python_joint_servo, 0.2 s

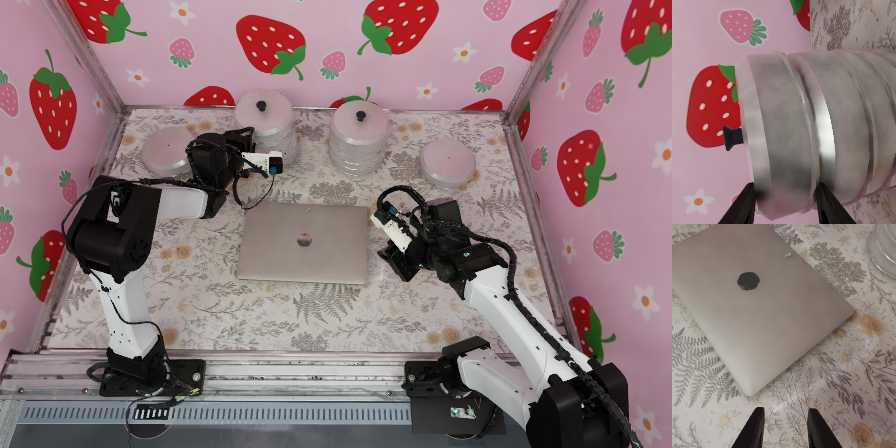R joints 20 56 37 -33 -18 -23, 237 -168 128, 45 49 -75, 74 -67 0, 30. L joints -17 115 61 39 1 91, 534 150 129, 92 -28 -26, -25 8 -97, 42. Camera -144 -49 891, 50 -1 -87, 0 -100 2
right.servo_j([0.345, 0.981, 0.641, -0.575, -0.318, -0.396])
right.gripper.move(0.030)
left.servo_j([-0.289, 2.012, 1.059, 0.686, 0.015, 1.582])
left.gripper.move(0.042)

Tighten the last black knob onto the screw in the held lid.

right.servo_j([0.345, 0.981, 0.641, -0.575, -0.316, -0.396])
left.servo_j([-0.294, 2.016, 1.035, 0.696, 0.008, 1.592])
left.gripper.move(0.030)
